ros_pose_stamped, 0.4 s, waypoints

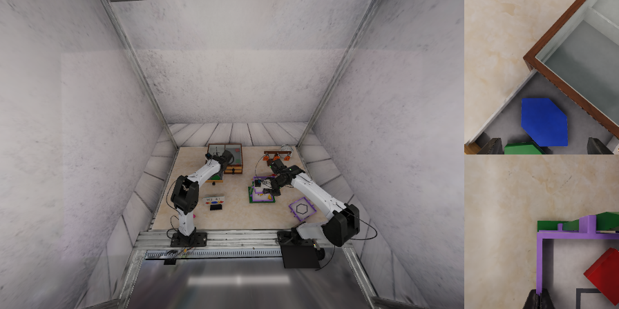R 215 -137 171, 1 42 -91, 100 0 1, 4. L 400 185 140, 45 38 -81, 65 -76 0, 69. Camera -117 59 902, 65 -1 -76, -1 -100 0
right_pose: {position: {x: 0.2148, y: -0.1373, z: 0.1706}, orientation: {x: -0.689, y: -0.693, z: -0.153, w: 0.147}}
right_gripper: {position: 0.0039}
left_pose: {position: {x: 0.3996, y: 0.1845, z: 0.1402}, orientation: {x: -0.892, y: -0.330, z: -0.289, w: 0.106}}
left_gripper: {position: 0.0688}

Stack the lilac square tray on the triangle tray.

right_pose: {position: {x: 0.2173, y: -0.1365, z: 0.1102}, orientation: {x: -0.689, y: -0.693, z: -0.155, w: 0.145}}
right_gripper: {position: 0.0000}
left_pose: {position: {x: 0.3995, y: 0.1845, z: 0.1401}, orientation: {x: -0.893, y: -0.330, z: -0.289, w: 0.106}}
left_gripper: {position: 0.0695}
